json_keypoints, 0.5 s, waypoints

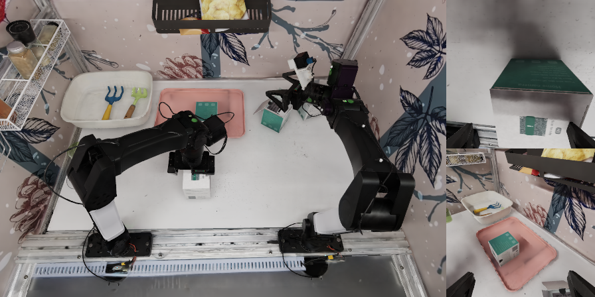R 392 -198 314, 60 75 -27, 78 -63 -1, 89. L 200 75 118, 0 11 -99, 0 -99 -11, 88. Camera -172 -15 867, 53 -2 -85, -2 -100 1
{"right": {"points": [320.1, -288.6, 346.8, 349.5, -164.2, 314.7, 434.4, -232.5, 313.1]}, "left": {"points": [200.2, 61.0, 237.7, 199.9, 21.0, 112.3, 199.7, 128.4, 124.6]}}

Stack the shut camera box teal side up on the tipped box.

{"right": {"points": [319.8, -288.5, 346.7, 349.2, -164.1, 314.5, 434.2, -232.4, 312.9]}, "left": {"points": [196.6, 38.3, 251.1, 194.9, 1.1, 124.7, 194.9, 109.0, 139.9]}}
